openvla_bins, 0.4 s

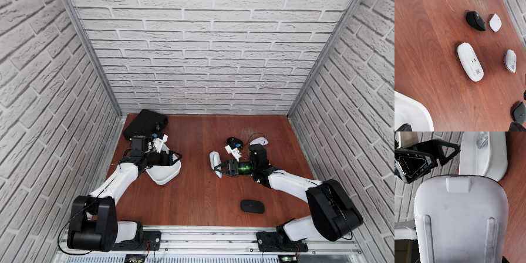R 95 171 800, -96 10 25, 27 34 90, 56. L -109 119 839, 73 1 68, 68 -11 -73, 83. Camera 881, 1 -63 -77

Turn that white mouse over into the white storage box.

120 120 123 119 108 154 136 160 133 112 109 181 110 230
